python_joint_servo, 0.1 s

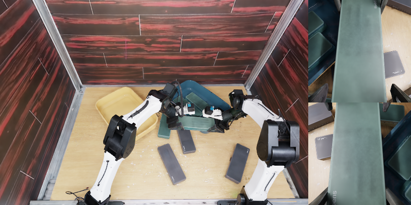R joints -3 109 82 -60 -39 -86, 366 -213 108, 7 63 -77, 99 -11 0, 68. L joints -35 131 117 -53 34 53, 380 -75 118, -6 -63 -77, -100 9 0, 91. Camera -123 70 896, 63 0 -78, -1 -100 0
right.servo_j([-0.045, 1.894, 1.429, -1.050, -0.682, -1.495])
right.gripper.move(0.068)
left.servo_j([-0.616, 2.293, 2.045, -0.926, 0.593, 0.930])
left.gripper.move(0.091)

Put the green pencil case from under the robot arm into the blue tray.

right.gripper.move(0.056)
left.servo_j([-0.623, 2.261, 2.114, -1.016, 0.581, 0.915])
left.gripper.move(0.092)
